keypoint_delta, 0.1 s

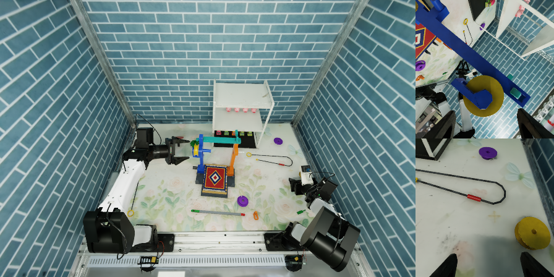R 474 828 401, -1 57 82, 99 -10 8, 71. L -90 613 436, 90 32 31, 5 -76 64, 70. Camera 892, 0 78 63, 100 0 0

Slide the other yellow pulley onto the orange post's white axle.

R528504509511498508521505488 L500500500501497503500504497
